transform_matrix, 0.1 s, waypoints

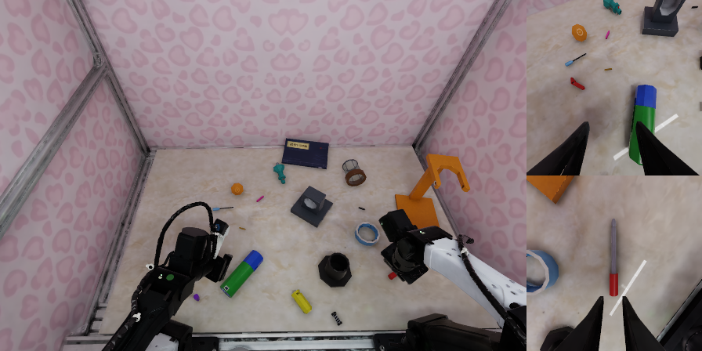R 196 -310 64, 14 -26 -96, -86 -51 1, 25. L 229 208 109, 59 -31 -74, -49 -87 -3, 62. Camera -108 85 871, 63 -1 -78, -1 -100 0
right matrix: 0.487 -0.862 0.141 0.196 -0.822 -0.507 -0.258 -0.310 0.294 0.009 -0.956 0.064; gripper: 0.025
left matrix: 0.641 -0.486 0.594 0.229 -0.377 -0.873 -0.309 0.208 0.669 -0.026 -0.743 0.109; gripper: 0.062

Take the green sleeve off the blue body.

right matrix: 0.485 -0.864 0.137 0.196 -0.826 -0.503 -0.252 -0.310 0.287 0.009 -0.958 0.064; gripper: 0.024
left matrix: 0.669 -0.586 0.458 0.193 -0.494 -0.810 -0.315 0.190 0.556 -0.015 -0.831 0.092
